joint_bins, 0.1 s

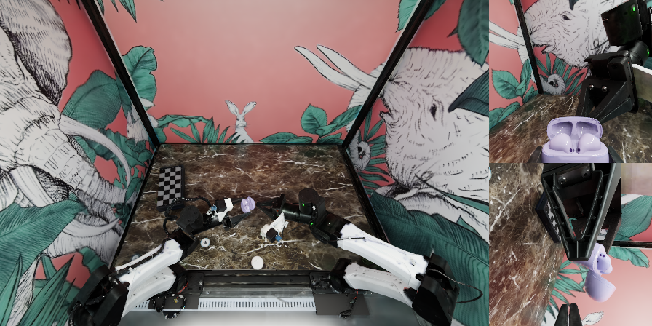R joints 44 60 37 6 -23 -93, 207 -7 239, 35 90 -27, 17 22 96, 0. L joints -34 55 16 45 35 6, 197 51 247, 34 -93 9, -92 -35 -16, 49. Camera -126 53 887, 63 -1 -77, 0 -100 0

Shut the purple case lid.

131 129 129 129 132 129 0 128 128 128 128 128 128 105
